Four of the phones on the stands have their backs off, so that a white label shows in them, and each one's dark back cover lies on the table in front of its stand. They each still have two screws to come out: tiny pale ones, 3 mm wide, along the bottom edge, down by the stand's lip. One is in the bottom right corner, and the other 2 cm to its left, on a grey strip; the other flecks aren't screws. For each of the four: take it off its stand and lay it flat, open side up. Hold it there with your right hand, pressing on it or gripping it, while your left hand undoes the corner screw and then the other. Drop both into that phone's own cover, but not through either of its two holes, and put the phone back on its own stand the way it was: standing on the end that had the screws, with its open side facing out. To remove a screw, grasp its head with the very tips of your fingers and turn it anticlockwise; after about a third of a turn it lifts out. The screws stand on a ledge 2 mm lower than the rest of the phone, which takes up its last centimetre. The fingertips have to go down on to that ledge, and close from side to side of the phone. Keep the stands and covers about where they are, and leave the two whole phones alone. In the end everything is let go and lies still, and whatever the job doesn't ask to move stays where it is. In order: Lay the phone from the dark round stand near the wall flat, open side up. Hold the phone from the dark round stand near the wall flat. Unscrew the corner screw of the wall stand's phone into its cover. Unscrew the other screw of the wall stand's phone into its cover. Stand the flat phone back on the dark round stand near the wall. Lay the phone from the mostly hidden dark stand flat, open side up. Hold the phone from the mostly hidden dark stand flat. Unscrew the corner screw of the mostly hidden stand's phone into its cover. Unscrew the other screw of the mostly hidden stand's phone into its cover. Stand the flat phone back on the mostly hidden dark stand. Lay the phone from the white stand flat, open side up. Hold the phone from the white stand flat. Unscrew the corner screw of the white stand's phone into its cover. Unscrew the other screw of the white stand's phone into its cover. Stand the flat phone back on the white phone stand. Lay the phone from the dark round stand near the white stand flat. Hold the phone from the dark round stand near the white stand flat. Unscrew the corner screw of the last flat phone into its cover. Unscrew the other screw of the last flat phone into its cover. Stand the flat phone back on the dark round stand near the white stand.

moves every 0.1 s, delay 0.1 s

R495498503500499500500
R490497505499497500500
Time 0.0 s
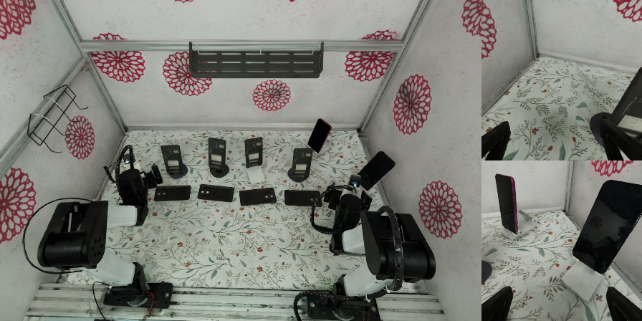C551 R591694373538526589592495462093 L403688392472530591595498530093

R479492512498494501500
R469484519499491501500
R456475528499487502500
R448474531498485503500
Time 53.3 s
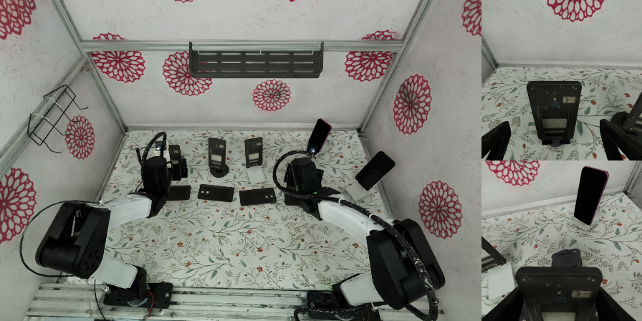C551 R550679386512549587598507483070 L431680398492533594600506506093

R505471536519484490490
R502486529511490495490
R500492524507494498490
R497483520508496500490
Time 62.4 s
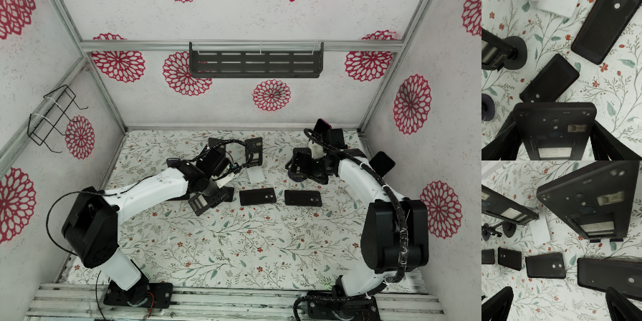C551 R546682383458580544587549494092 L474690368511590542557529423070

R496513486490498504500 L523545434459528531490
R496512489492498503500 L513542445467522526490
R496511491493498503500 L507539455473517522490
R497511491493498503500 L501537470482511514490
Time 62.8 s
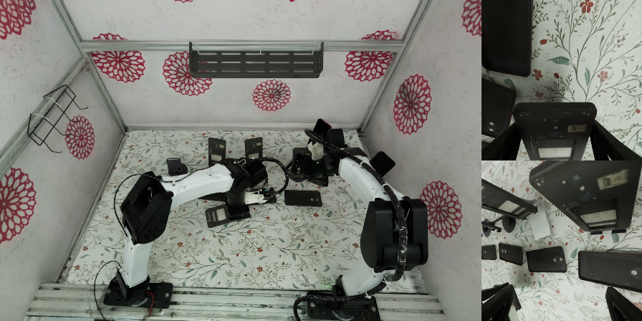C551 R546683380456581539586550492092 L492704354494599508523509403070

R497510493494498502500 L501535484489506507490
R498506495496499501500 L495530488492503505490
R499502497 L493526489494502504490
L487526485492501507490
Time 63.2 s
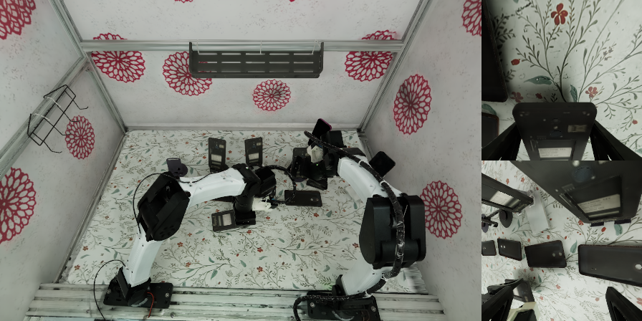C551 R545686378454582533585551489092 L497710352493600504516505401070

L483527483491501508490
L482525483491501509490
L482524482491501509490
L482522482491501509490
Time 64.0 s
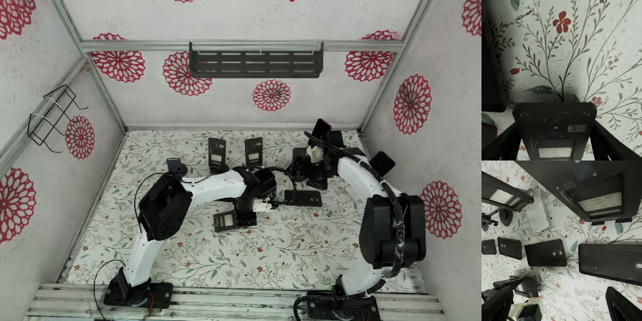C551 R545686378454582533585552490092 L497713353494600505516506401070

L483516484492501508490
L488509488494501506490
L494503493496500503490
L498499497
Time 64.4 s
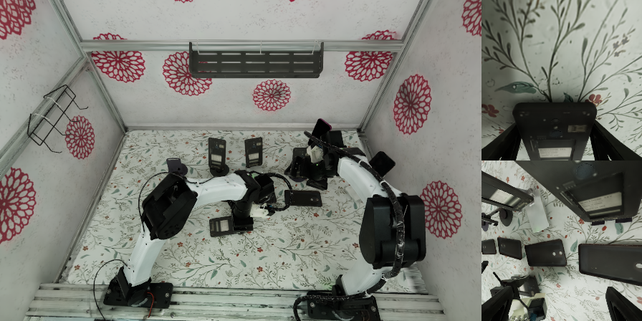C551 R545686378454582533585552490092 L493718349487599499515501401070

L499499499
hold
hold
L501499501
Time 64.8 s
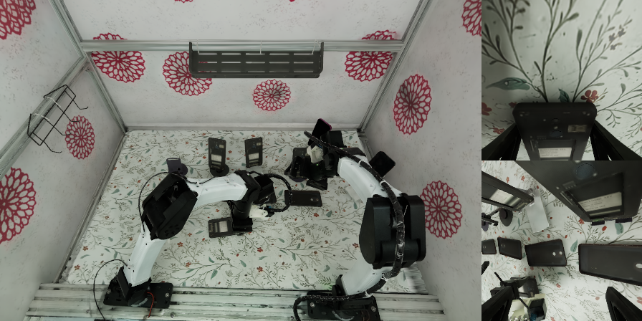C551 R545686378454582533585552490092 L493718348486599497515499401070

L502500501
L502499502
L502500501
L502499502
L502498502
L502498502
hold
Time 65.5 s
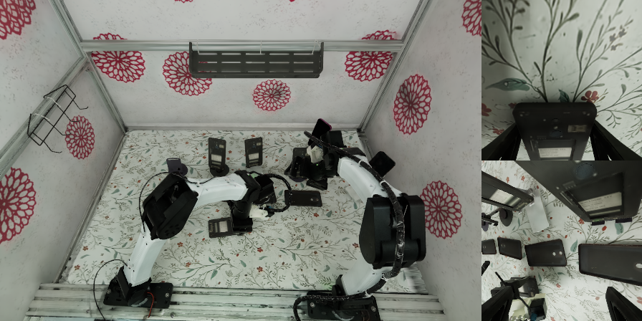C551 R545686378454582533585552490092 L493718348486599497515499401070

hold
hold
hold
R500500500500500500460 L500500500501500500517
R500500501500500500460 L500500500501500500517
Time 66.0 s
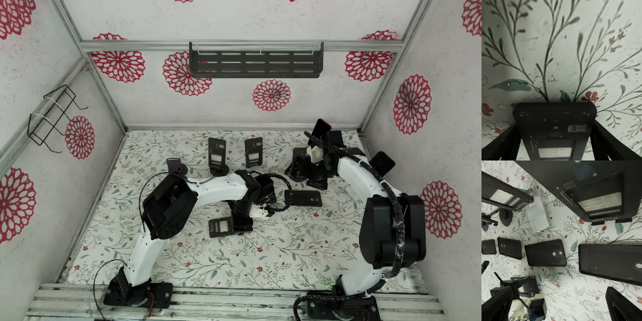C551 R545686378454582533585552490083 L493717348486599497515499401070

R500500501501500500460 L500500500500500500516
R500500500500500500460
R500500500500500500462
R500500500500500500481
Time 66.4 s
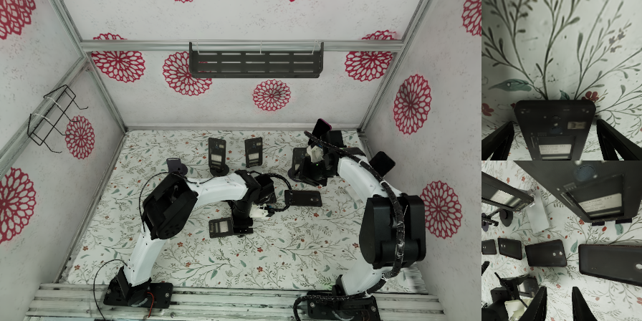C551 R545686378454582533585552490016 L493717348486599497515499401086

hold
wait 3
R496503497499500501500 L500495500
R492505494497500502500 L500490500
R481510488495501505500 L497483499
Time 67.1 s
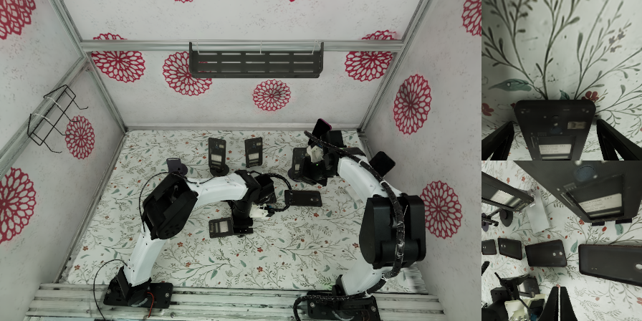C551 R545686378454582533585552490001 L493717348486599497515499401086

R471515482492502507500 L494478498501500499500
R457522472488501511500 L485480495502500496500
R448523467486501514500 L480481494504500492500
R440525462485500516500 L466487487504501491500
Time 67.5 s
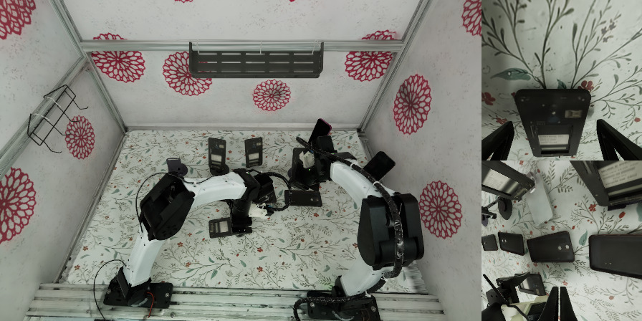C551 R536691373450583527583554486001 L491714347486599497515499401086

R436526459484500516500 L459493487504501490500
R439525460484499515500 L458497487503500491500
R444524462485499514500 L464498488503500492500
R455524468486500512500 L476498492503501493500
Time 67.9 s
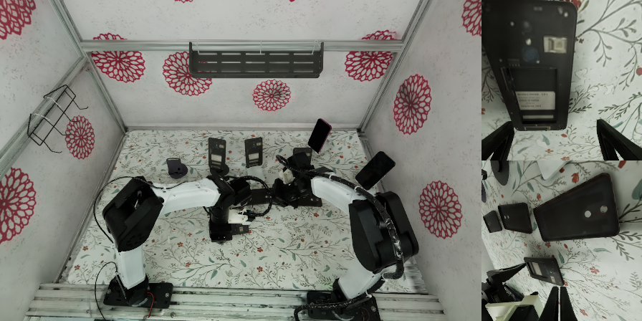C551 R518699361440579514577561481001 L475712340491600498516499401086

R463526470486500509500 L482498493502501494500
R474523475487500507500 L489499496502501495500
R480518478489499505500 L492499498501501496500
R487514482491499504500 L496499499501501497500
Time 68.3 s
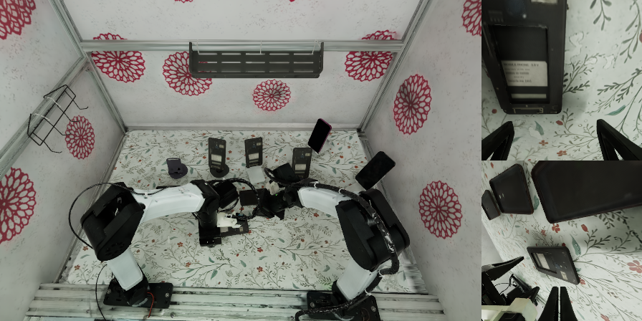C551 R507704354435576506573565477001 L469712338494600499516500401086

R490513483492499503500 L498499500501501497500
R494512485493500502500 L498499500501500497500
R497512487493500501500 L498498500
R498511488494500501500 L499498500
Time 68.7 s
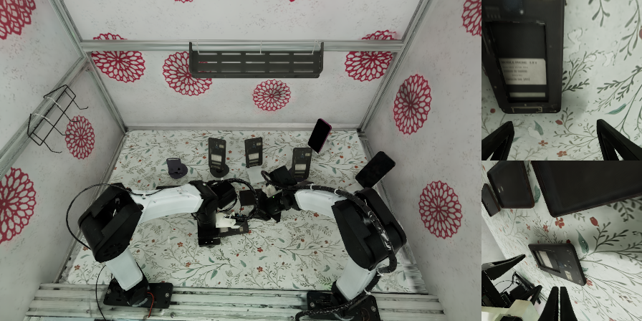C551 R504705352432574504571566476001 L468712337495600499515500401086

R499511489494499501500 L499498500
R499511488494499501500
R500511488494499500500
R500510489494499500500
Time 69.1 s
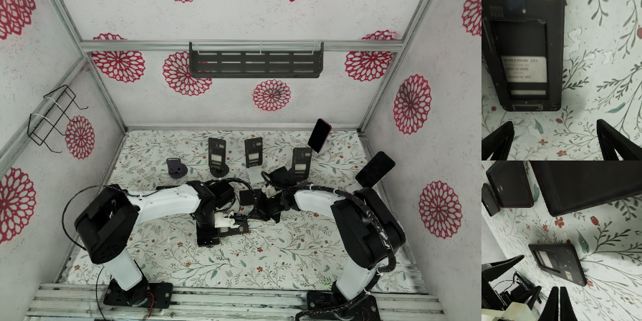C551 R503706351432573503570566475001 L468712337497600500515500401086

R500505493496500500500
R500502496
R500501498
hold
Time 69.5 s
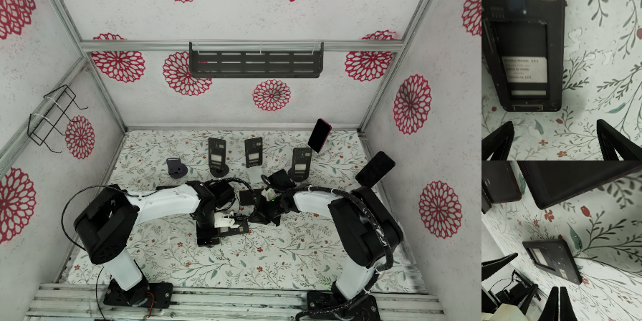C551 R503708349432573499570565472001 L468712337498600500515500401086

hold
hold
R496502501501500501500 L500500500500500500460
R492503503502501501500 L499500500500500500460
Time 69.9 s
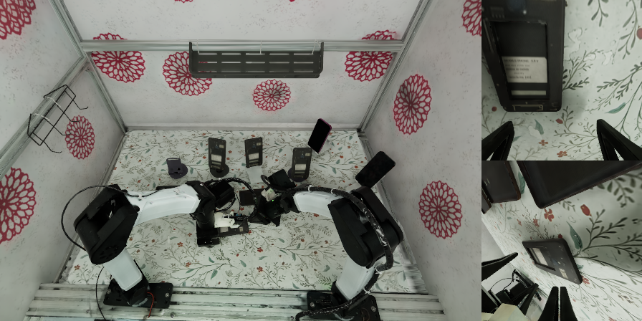C551 R503708349432573499570565472001 L468712337498600500515500401086

R487509502 L499500500500500500460
R483514501 L500500500500500500463
R486516501 L502504502501501500473
R490514502 L504508504502501499492
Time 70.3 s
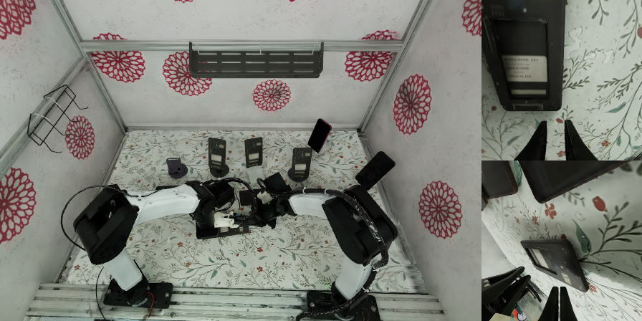C551 R499711347431572498570566472001 L468712337498600500515500401014

R496510506503502499500 L503510504
R499507508503502499500 L502511502502501500500
R500508508503502499500 L501509502
R501509507503502498500 L501507501
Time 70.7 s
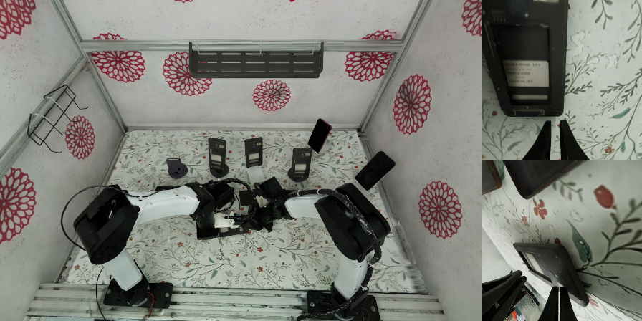C551 R497714346431572497570566472001 L468713338499600501515501401010

R502507506503502498500 L501505501
R502505505503502498500 L500505501
R503505504502502498500 L500505500
R503505504502502498500 L500505500
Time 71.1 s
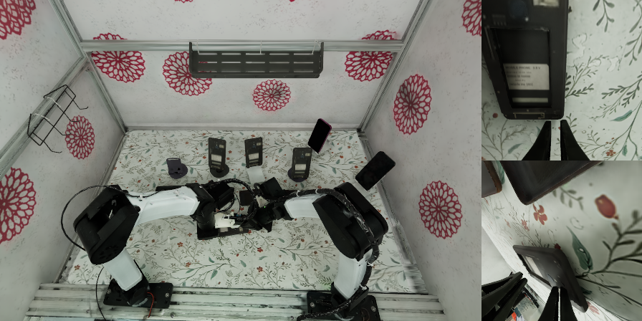C551 R497715347430572498569567472001 L469714338500600502515502401010

R503505504501502497500 L499505500
R503505503501501497500 L499504500
R503505503501501497500
R503505503501501497500
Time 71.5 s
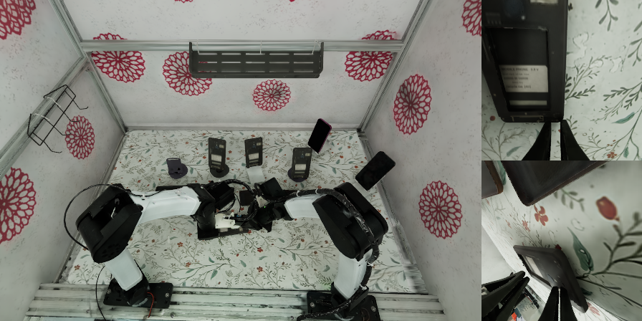C551 R497715347430571499569567472001 L469715338499600502515502401010

R503504502
R503504502500501498505
R503504501500501498505
R503504501
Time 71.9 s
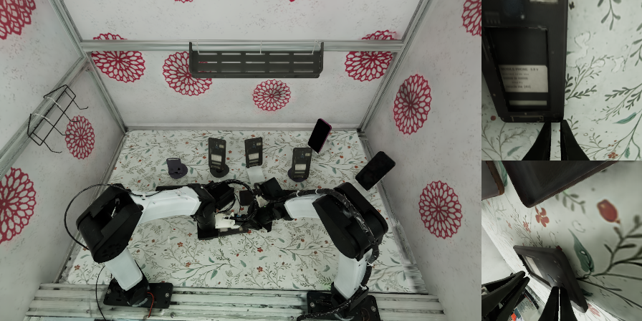C551 R497715347430572499569567473000 L469715339499600502515502401010

R503504501
R503504500
R503504500
R503504500 L499501500500500501500
R503504500 L498502500
R503504500 L497503500499500502500
R503504500 L497504499
